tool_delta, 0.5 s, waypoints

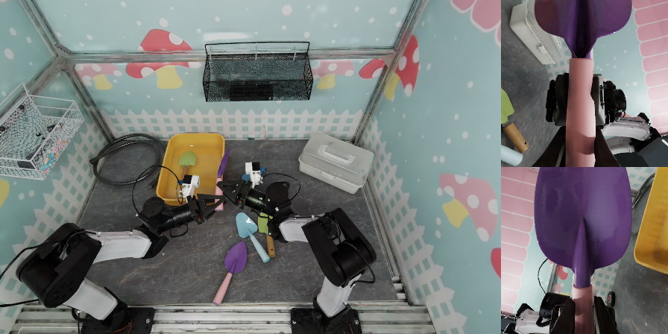R -89 663 452, -92 -12 37, -2 97 25, 18. L -90 675 404, 94 -8 34, 1 -97 -24, 23. Camera 887, 0 78 62, 100 0 0

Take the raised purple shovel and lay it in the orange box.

R497504484498500502537 L502495490504500500477
